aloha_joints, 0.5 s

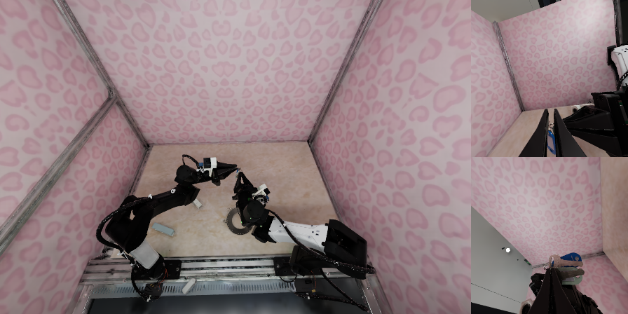R joints 61 75 34 53 54 104, 289 -70 293, 99 11 13, 7 42 -91, 2. L joints -32 98 55 70 52 -8, 302 -41 331, 6 -96 27, -97 -12 -22, 9. Camera -101 -45 888, 63 0 -77, -2 -100 -1
[-0.559, 1.711, 0.957, 1.219, 0.902, -0.138, 0.10, 1.057, 1.303, 0.597, 0.930, 0.938, 1.810, 0.02]

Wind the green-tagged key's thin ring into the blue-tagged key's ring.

[-0.558, 1.714, 0.956, 1.173, 0.893, -0.143, 0.10, 1.060, 1.300, 0.614, 0.965, 0.940, 1.802, 0.00]
